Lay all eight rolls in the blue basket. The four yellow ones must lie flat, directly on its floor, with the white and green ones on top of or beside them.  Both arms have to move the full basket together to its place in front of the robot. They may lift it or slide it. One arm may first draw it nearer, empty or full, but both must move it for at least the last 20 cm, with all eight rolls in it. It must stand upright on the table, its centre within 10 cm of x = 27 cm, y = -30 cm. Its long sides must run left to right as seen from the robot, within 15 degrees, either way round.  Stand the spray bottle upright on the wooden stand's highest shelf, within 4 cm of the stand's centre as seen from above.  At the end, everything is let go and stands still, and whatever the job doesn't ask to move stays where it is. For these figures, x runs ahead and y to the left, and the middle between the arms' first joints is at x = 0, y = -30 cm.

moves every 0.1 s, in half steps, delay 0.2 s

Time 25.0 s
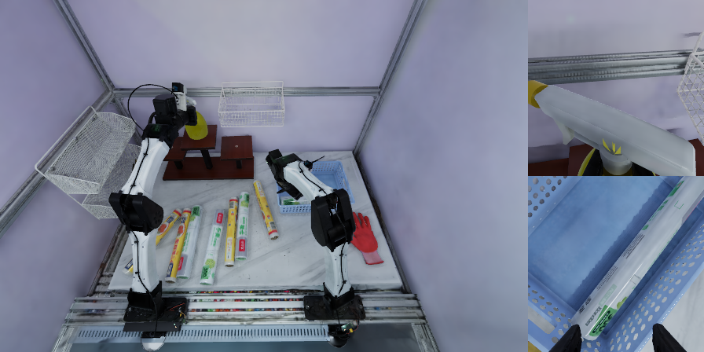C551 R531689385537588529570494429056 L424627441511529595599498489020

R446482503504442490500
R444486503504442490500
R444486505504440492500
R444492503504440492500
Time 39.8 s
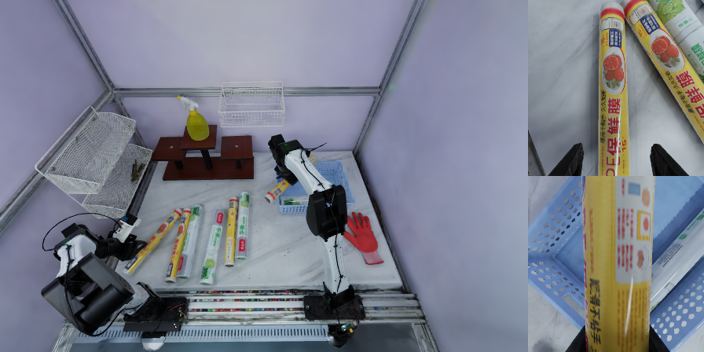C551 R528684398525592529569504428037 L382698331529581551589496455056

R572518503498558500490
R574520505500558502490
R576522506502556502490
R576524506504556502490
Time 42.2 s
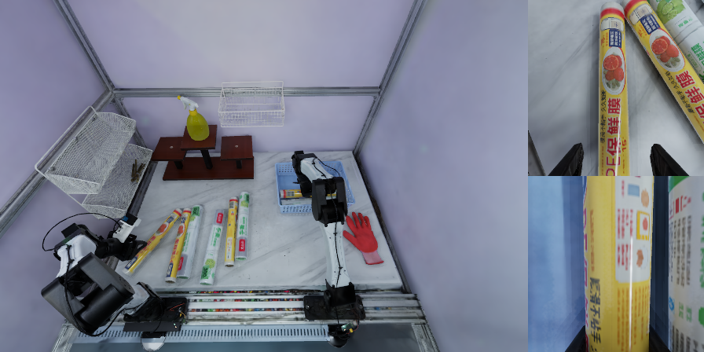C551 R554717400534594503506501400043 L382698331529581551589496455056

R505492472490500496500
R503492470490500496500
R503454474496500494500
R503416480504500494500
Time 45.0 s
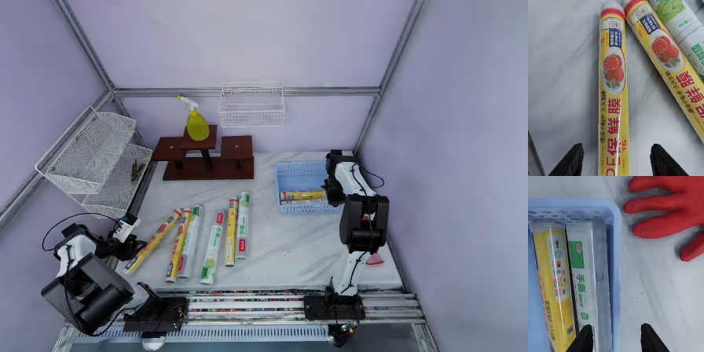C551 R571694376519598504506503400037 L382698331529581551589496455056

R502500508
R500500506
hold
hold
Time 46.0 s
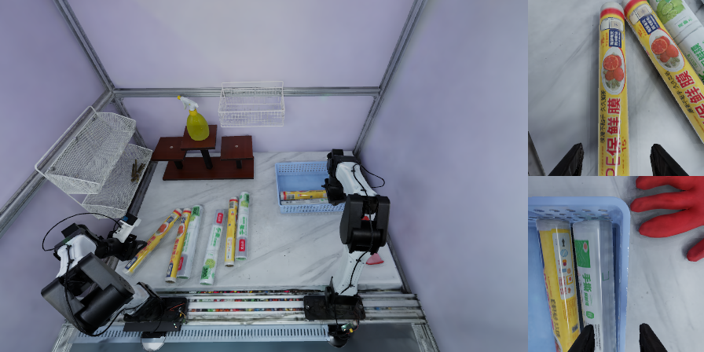C551 R571695377517598507507506400033 L382697331530581551589496455056

R504564502500502500469 L504524498
R504544504500502500469 L504518498
R502528504498502500488 L498504502
R502526500
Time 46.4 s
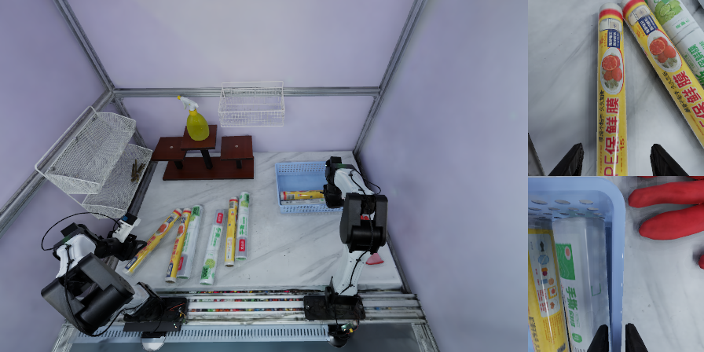C551 R571703376517598507507506400009 L382697331530581551589495455056

R502526500
R502526500
R502526500
R502526500
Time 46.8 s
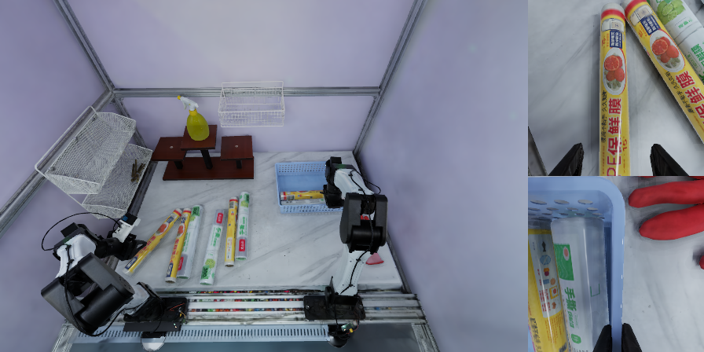C551 R571703376517598507507506400006 L381697331529581551589496455056

R485526487
R469526473
R448526456
R429526441
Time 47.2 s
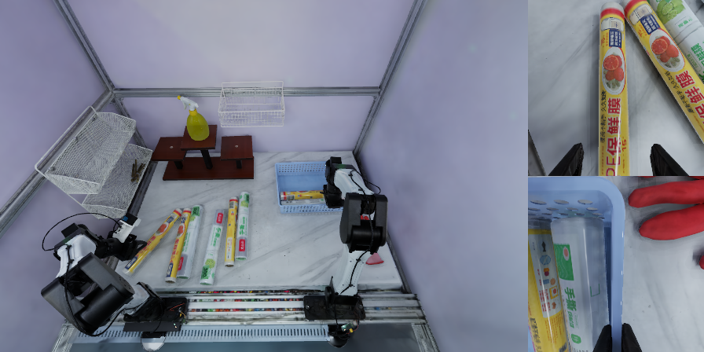C551 R571703376517598508506507400006 L382698331529581551589496455056

R429524441492502502496
R429524431490502504496
R434524421490504504496
R440524423488504505496
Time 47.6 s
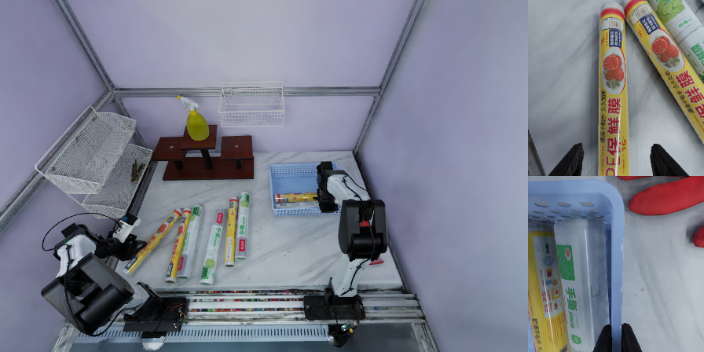C551 R564703372520597511507510401006 L382698331529581551589496455056

R440524413486504505496
R444524405486504505496
R452524408486506505496
R461524396484504505496
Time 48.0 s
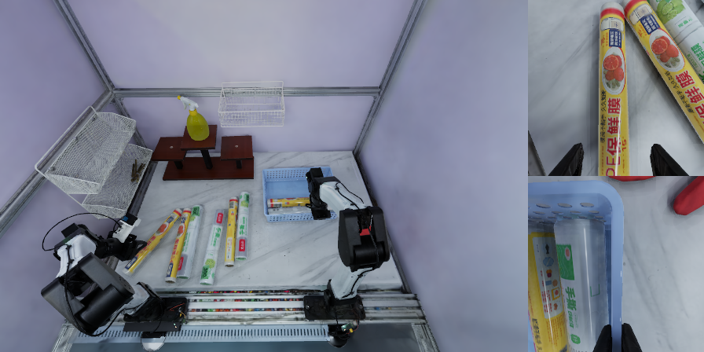C551 R556703364520597513507512401006 L382698331529581551589496455056

R471524391484506505496
R479524395484506503496
R493524388482506503496
R507524384480506501496
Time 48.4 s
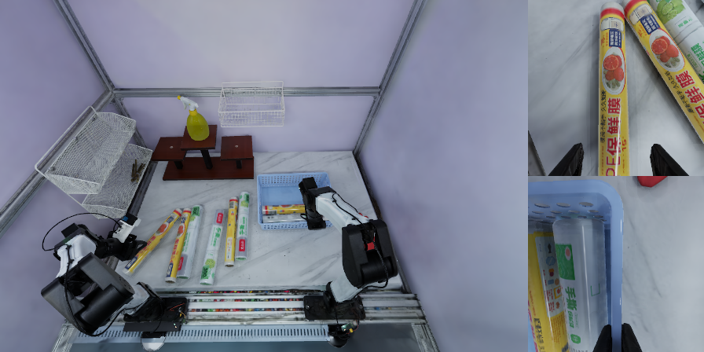C551 R550703354519597515506514401006 L382698331529581551589496455056

R513524392480506501496
R517524397478506499496
R521522403478504499496
R518522419478504499496
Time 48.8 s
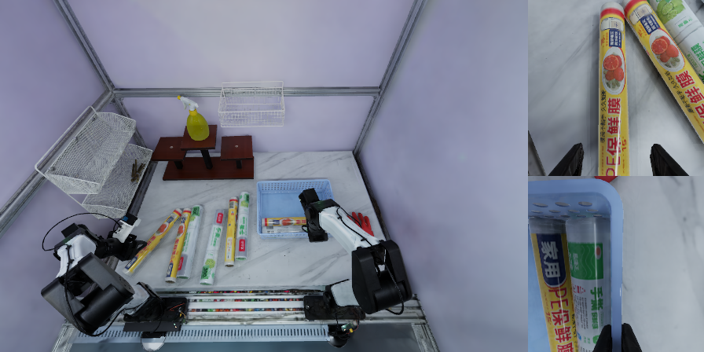C551 R550703343518597516505515401006 L382698331529581551589496455056

R513522431476504499496
R506522448478502499526
R506522454478502499526
R506522454480502497518
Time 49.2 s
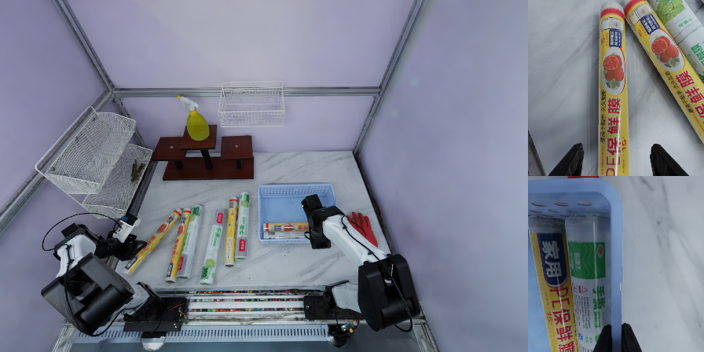C551 R552703338517597516505515401009 L382698331529581551589496455056

R508516464484502497500
R507514472486502497500
R507512474488502497500
R503480476490502498500
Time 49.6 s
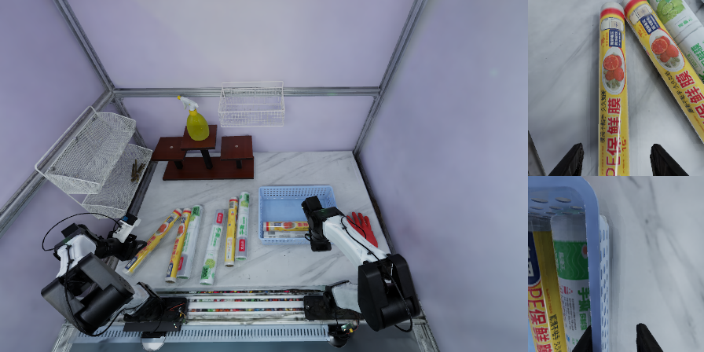C551 R552705335516598511504511401030 L382698331529581551589496455056

R501446478492502498500
R501426486
R480412505504492498500
R461412514510482496500
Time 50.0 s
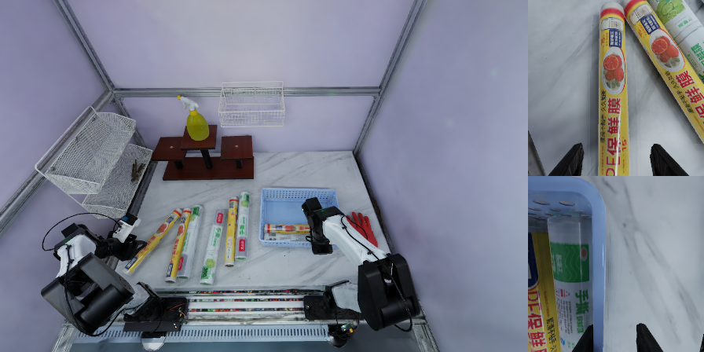C551 R553703330518598504502503400030 L382698331529581551589496455056

R437436525512470495518
R426458533514462493518
R446478534512472493510
R442480541516472493500
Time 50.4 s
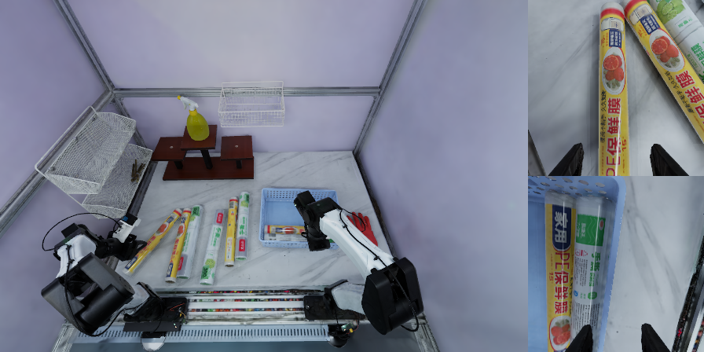C551 R545692330518598505515503401042 L382698331529581551589496455056

R432476549520468493500
R438476549522470495500
R430478551522468497500
R423476556524464497500
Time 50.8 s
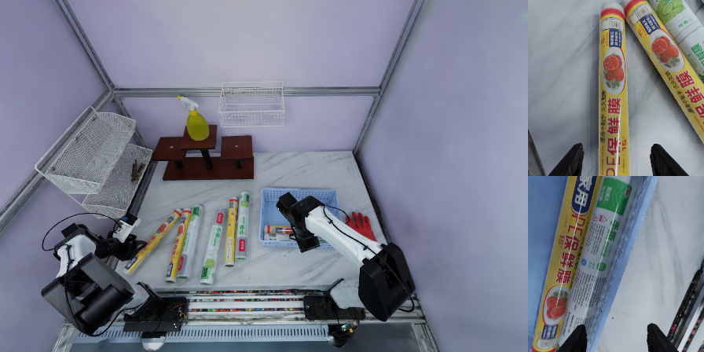C551 R536692331522597508532501405047 L382698331529581551589496455056

R429476557524468499500
R421476556524464501500
R415476558524460501500
R423476554522466501500
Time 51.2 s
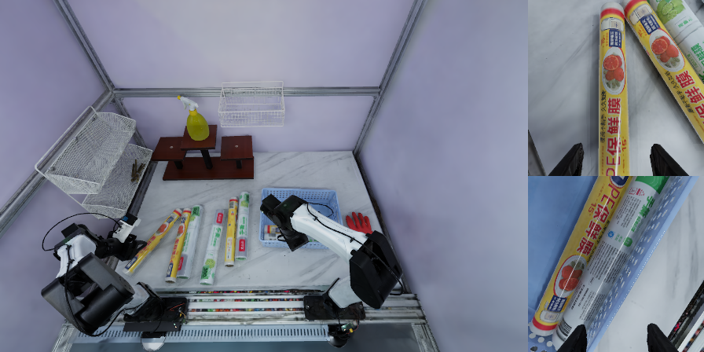C551 R527692333524596514547501412047 L382698331529581551589496455056

R415476556522462501500
R411476556524458501500
R419476552522464503500
R411476554522460503500
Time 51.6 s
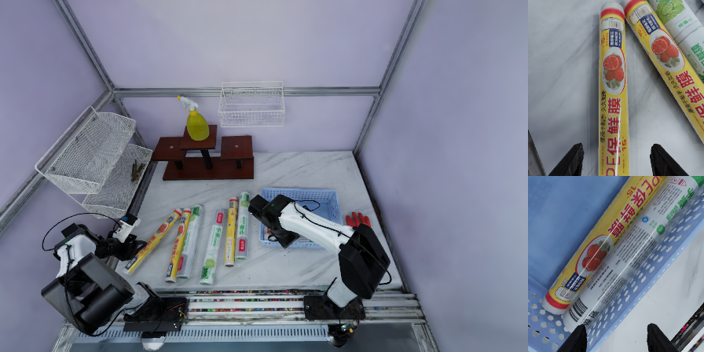C551 R517691337524595520562501421047 L382698331529581551589496455056

R407474556522458501500
R415474552522464503500
R410476550522460503500
R405474552522458501500
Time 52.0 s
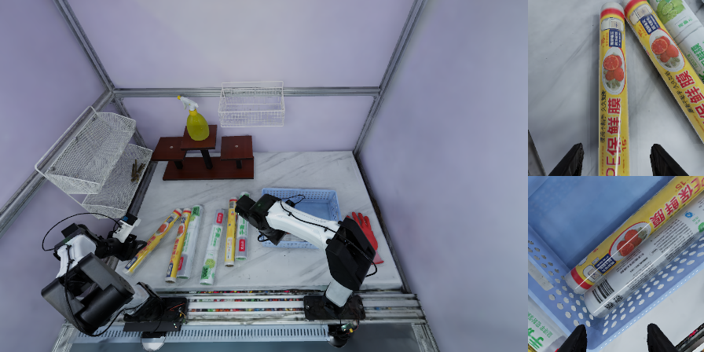C551 R507690340522594526576501434047 L382698331529581551589496455056

R416474550522464503500
R408476550522460503500
R404478550522456503500
R414476548522464505500
